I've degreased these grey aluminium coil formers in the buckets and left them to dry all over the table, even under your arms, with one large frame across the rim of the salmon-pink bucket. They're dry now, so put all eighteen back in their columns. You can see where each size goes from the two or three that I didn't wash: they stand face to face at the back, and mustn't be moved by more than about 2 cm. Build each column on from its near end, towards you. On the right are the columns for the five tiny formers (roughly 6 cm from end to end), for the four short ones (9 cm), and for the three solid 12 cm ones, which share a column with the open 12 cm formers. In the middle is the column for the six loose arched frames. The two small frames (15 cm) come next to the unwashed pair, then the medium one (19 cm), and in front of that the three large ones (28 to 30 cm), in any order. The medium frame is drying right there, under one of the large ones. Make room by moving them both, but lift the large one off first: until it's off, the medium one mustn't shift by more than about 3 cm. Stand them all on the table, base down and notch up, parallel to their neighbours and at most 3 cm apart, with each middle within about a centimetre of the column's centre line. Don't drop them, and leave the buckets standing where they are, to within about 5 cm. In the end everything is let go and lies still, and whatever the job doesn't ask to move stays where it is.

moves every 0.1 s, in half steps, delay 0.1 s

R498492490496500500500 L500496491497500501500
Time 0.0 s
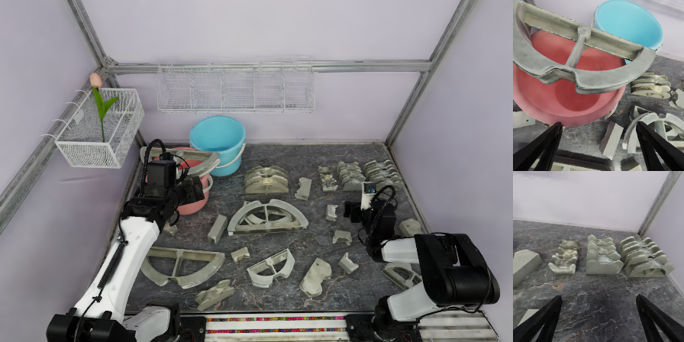C550 R592693381505534594599489499092 L445662368504568573597480513092

R499484479491500500500 L499492479
R497478461479500501500 L500494460490502502500
R496480445470502503500 L500490446487504504500
R492486436460500504500 L501492431481508506500
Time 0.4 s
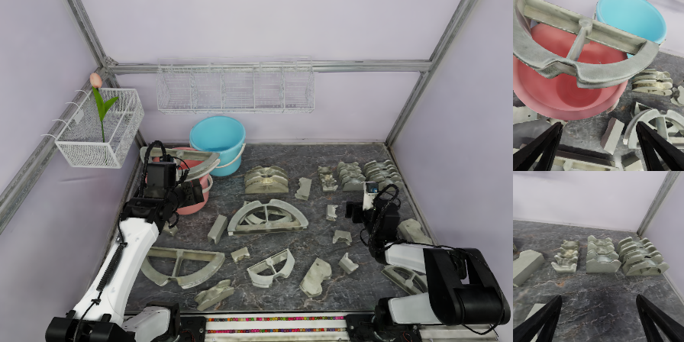C550 R592690379505535593599489499092 L444663366504570571597481513092

R488490434454500506500 L502492425479510507500
R485492432452500507500 L502492425477512506500
R484494429447498507500 L504494426477512506500
R481496426442498509500 L504492426476514508500
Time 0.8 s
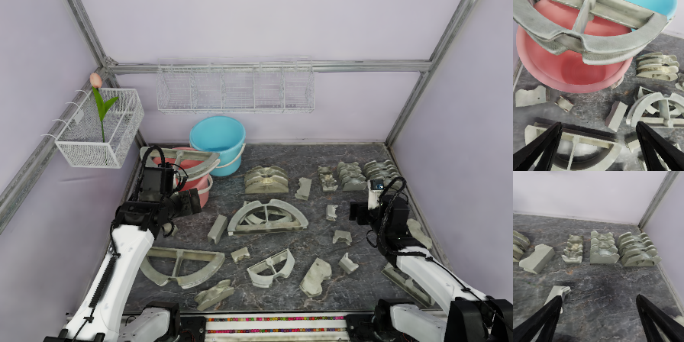C550 R590683371503547588600491501092 L444663356504577564598485513092

R483494422439500510500 L504490426478514509500
R480488414437500509500 L504480428482516509500
R480482405435500510500 L504472433486516511500
R480470401440502508500 L503466436488516510500
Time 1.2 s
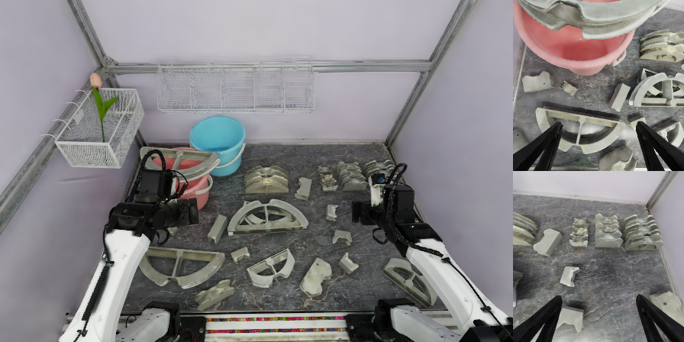C550 R588676363501568574600495503092 L444662346504584554599490509092

R483464400444502505500 L503462441490516511500
R486476408452502503500 L502466447493514510500
R489472410457502501500 L501464449495514511500
R490464412462502501500 L500462451496514512500
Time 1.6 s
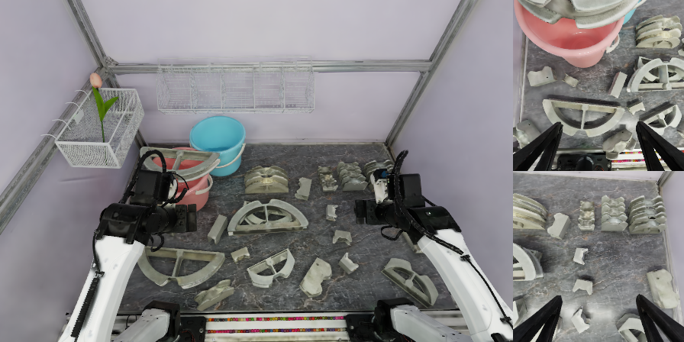C550 R585668353498581559600499505092 L445658338505586550600493502092

R492450418467502499500 L497456452498514513500
R494440423474502498500 L497452456501514512500
R496444427477502497500 L497454461502514510500
R498452432479502496500 L497460465503512508500
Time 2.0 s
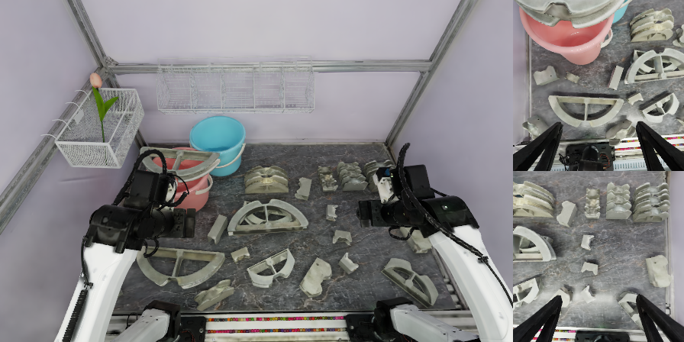C550 R582658344496586550600501507092 L446651333506586550600496495092

R501460440482502496500 L498466468503510508500
R504480455484502496500 L496478476502508505500
R503466459492500498500 L499468479506508505500
R496446460498496499500 L502456479510510503500
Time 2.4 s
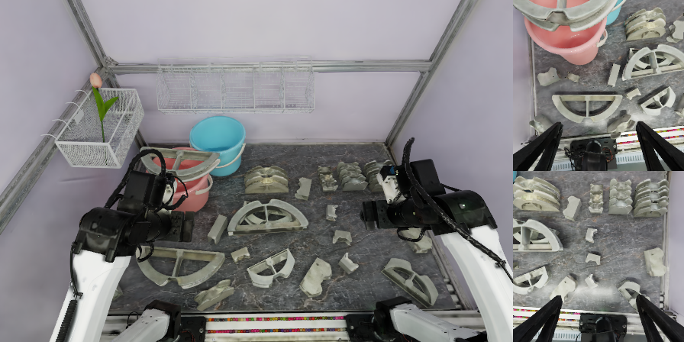C550 R581651338495589546600501508092 L447647330506586551600498490092

R496450469 L502458483511508501500
R499470475 L500472487508504502500
R508500479493502496500 L496488489
R506504483491502496500 L497494492
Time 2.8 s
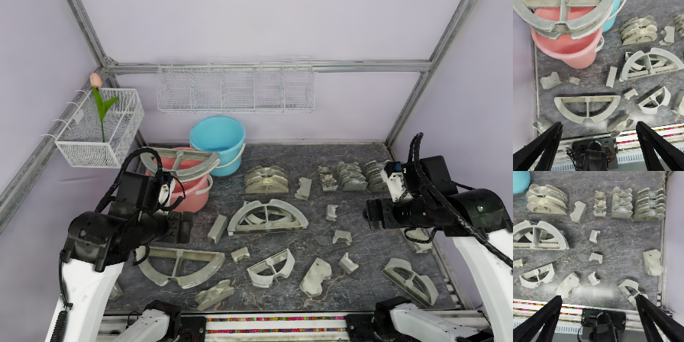C550 R579644335493587548599502511092 L448642328508583555599498487092

R506502487495502497500 L496492494
R505500489496502496500 L496492496
R504498491 L497492496
R504496496 L496494498
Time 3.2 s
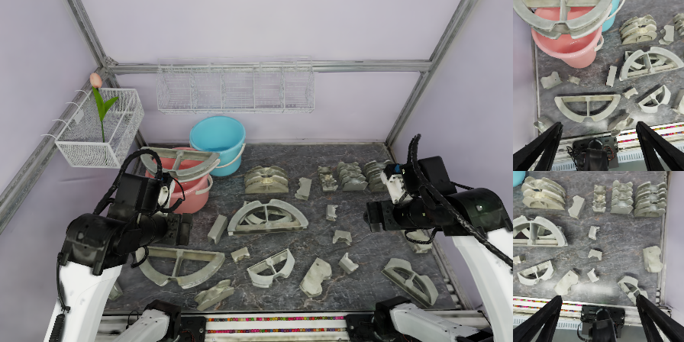C550 R580645334494589546599501510092 L447642327508583555599499487092

R504498497 L498496499
hold
hold
hold
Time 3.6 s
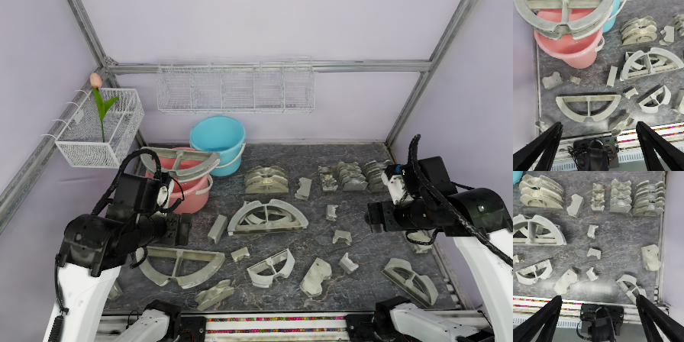C550 R580644333495589546600500510092 L447641327508583555599500487092

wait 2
R495504511498508508500
R489510521496516513500
R482516536493528523500
R475518546491536531500
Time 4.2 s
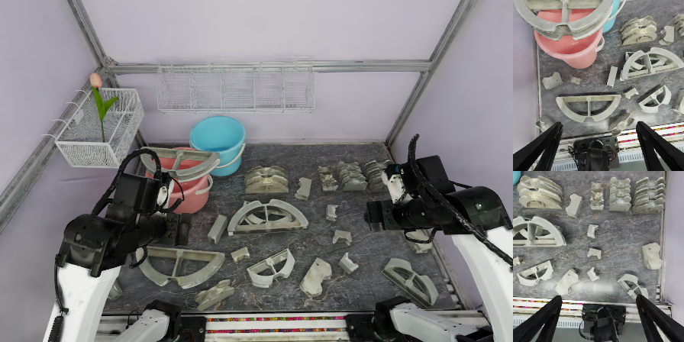C550 R580645334495590544600503506092 L447641327508583555599500487092

R474520552490542538500
R471522553491544540500
R471524553489546539500
R473530554486546538500
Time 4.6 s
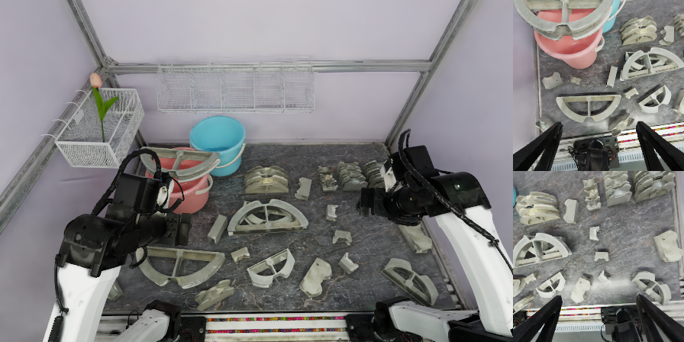C550 R577649341491591540597516484092 L447641327508583555599500487092

R478536554482546536500
R480538553482546536500
R481538551483546534500
R482540549483548534500
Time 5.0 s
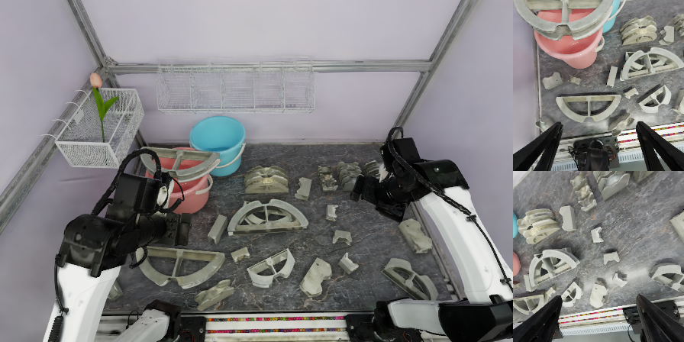C550 R575655349486593533588527460092 L447641327508583555599500487092

R483544547481548533500
R486548547479548532500
R487552543478548531500
R488554541476548530500
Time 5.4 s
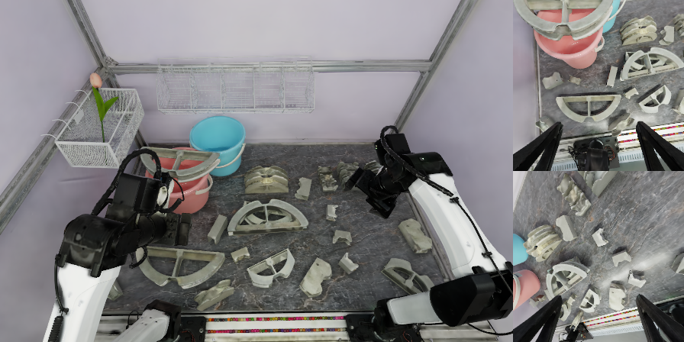C550 R574660356482594530574533441092 L447641327508583555599500487092

R490556538474548530500
R491558536474548530500
R495560533474548530500
R495560533474548530500
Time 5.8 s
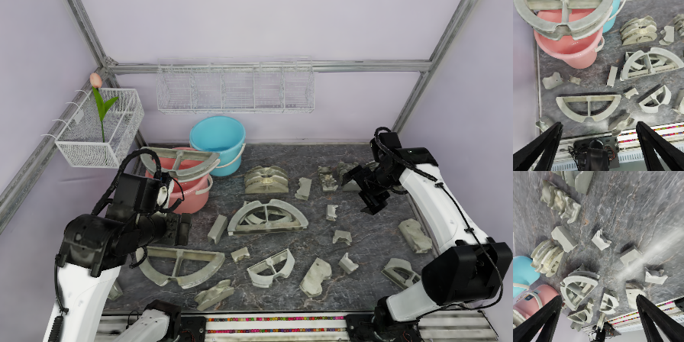C550 R573668363476594523550533420092 L447641327508583555599500487092

R495564529472548529500
R493564528470546528500
R495566524470546528500
R496566522470548528500
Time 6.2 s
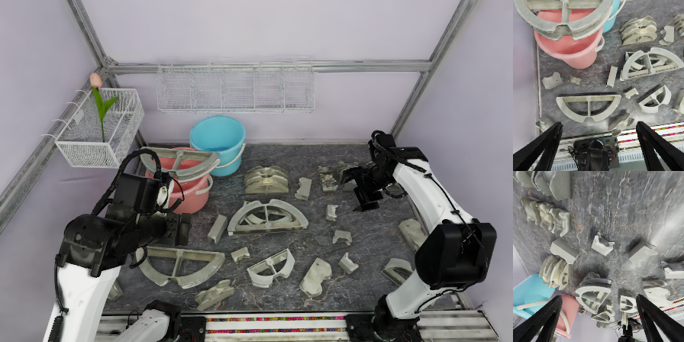C550 R573675369471594519528528408092 L447641327508583555599500487092

R496568521469548527500
R497570519469548527500
R496572513468544524500
R496568507471538521500
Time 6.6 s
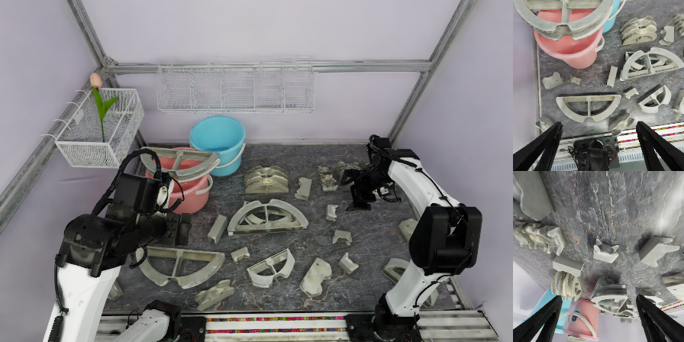C550 R574685375464592516500517401092 L447641327508583555599500487092

R495560502475532519500
R495546497481524515500
R493540492484514510500
R493536487487508509500
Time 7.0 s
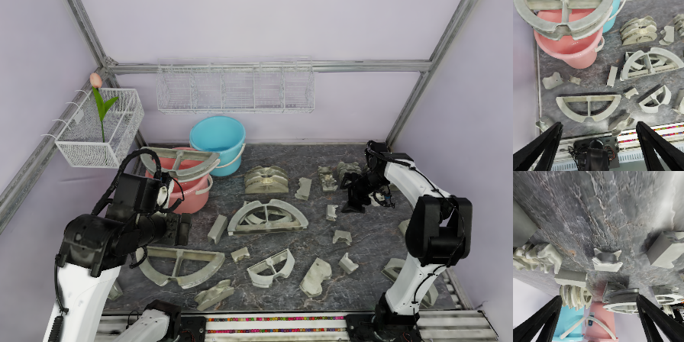C550 R574692377461591513485508402092 L447641327508583555599500487092

R493538483487502507500
R492540480486500506500
R492538480487500504500
R490538479487500504500
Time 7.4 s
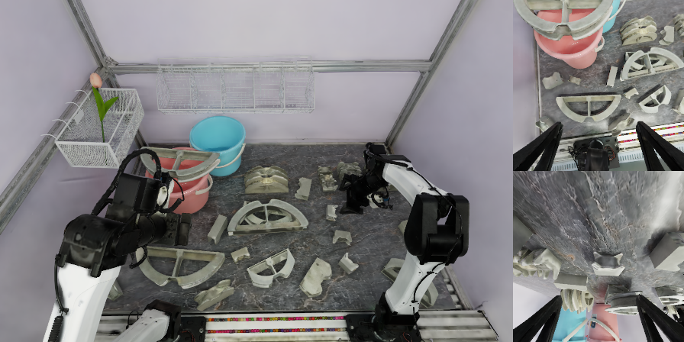C550 R574695377460591513482506402092 L447641327508583555599500487092

R491536478487500503500
R493530479489500504500
R495526479489500504500
R495522479489498504500
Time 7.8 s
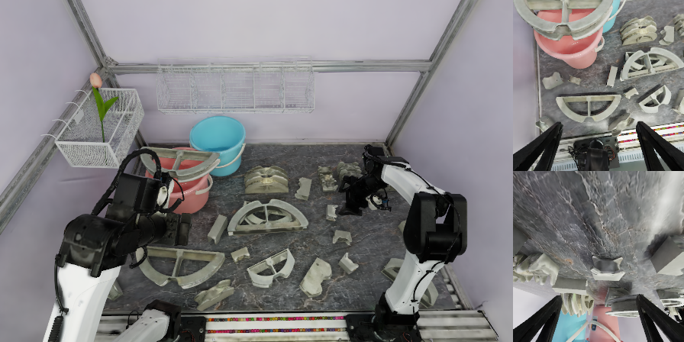C550 R574697377460591512482505402092 L447641327508583555599500487092

R495520479489498504500
R495520479489498504500
R495520479489498504500
R495518479489498504500
